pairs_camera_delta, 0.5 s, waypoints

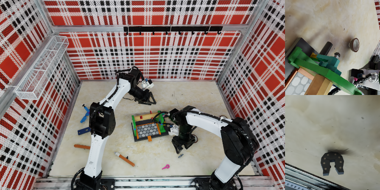R 217 296 813, 1 88 47, 86 -25 45, 56. L 55 46 878, 74 53 41, 56 -16 -81, 38. Camera 886, 0 -64 -77

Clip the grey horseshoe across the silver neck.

R: position x=-1 y=+43 z=+25 rotation rx=+0.2 ry=-0.2 rz=+0.3 grip=+1 | L: position x=+0 y=+0 z=+0 grip=+1
